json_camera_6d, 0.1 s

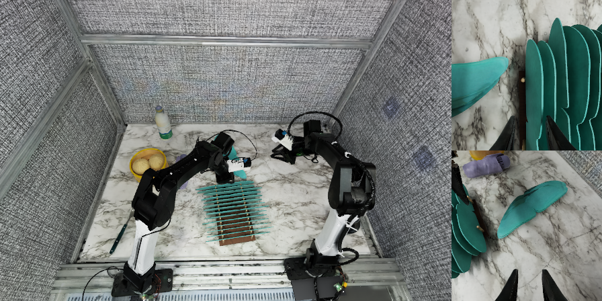R 212 13 954, -75 16 64, 35 -73 59, 26. L 22 117 928, 40 50 77, 15 79 -59, 31. Camera 896, 3 -61 -79
{"right": {"position": [0.212, 0.013, 0.954], "rotation": [-0.559, -0.668, -0.491, 0.350, -0.728, 0.590], "gripper": 0.026}, "left": {"position": [0.022, 0.117, 0.928], "rotation": [0.905, -0.348, -0.244, 0.147, 0.794, -0.589], "gripper": 0.031}}

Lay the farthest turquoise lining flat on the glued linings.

{"right": {"position": [0.212, 0.013, 0.954], "rotation": [-0.559, -0.668, -0.492, 0.350, -0.728, 0.590], "gripper": 0.026}, "left": {"position": [0.018, 0.137, 0.952], "rotation": [0.911, -0.345, -0.227, 0.148, 0.785, -0.601], "gripper": 0.030}}
